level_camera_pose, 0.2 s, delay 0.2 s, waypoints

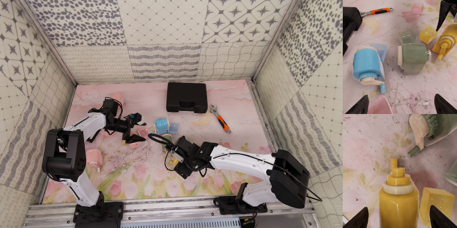R 56 831 269, -25 95 17, 57 0 82, 76. L -130 786 413, 85 52 2, 3 -2 -100, 80. Camera 906, 0 84 55, 100 0 0
R514708317475595517557500582076 L467697353585552502503498400080

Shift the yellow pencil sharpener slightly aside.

R513712318474595519559501581074
